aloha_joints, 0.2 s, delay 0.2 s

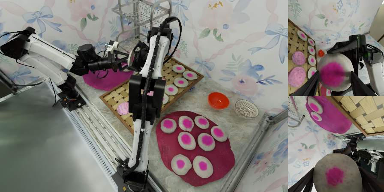R joints 35 123 129 -76 -54 91, 301 71 260, -29 78 -55, -78 -53 -33, 92. L joints -38 64 21 50 -3 -65, 292 83 260, 80 -59 12, -32 -26 91, 65. Camera -20 -375 672, 41 46 -79, 74 -67 0
[-0.664, 1.116, 0.373, 0.872, -0.044, -1.132, 0.70, 0.611, 2.146, 2.260, -1.325, -0.939, 1.591, 0.99]

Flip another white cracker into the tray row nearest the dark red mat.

[-0.664, 1.115, 0.373, 0.871, -0.045, -1.132, 0.58, 0.612, 2.147, 2.262, -1.324, -0.942, 1.589, 0.58]
